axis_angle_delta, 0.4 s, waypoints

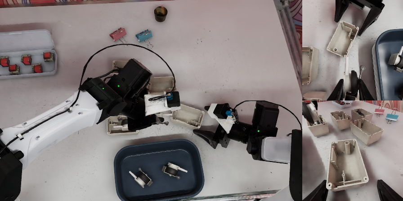R 292 -191 27, 42 81 -41, 89 -46 0, 77. L 274 -45 107, 3 -57 -82, -100 -8 2, 21. Camera 10 -15 878, 38 -2 -93, 1 -100 2

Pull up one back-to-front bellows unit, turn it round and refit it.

right position: 1.0 1.3 0.8; rotation: -0.91 0.41 0.00 27.4; gripper: 7.8
left position: -1.2 3.0 2.3; rotation: -0.12 -0.13 0.99 16.6; gripper: 1.1
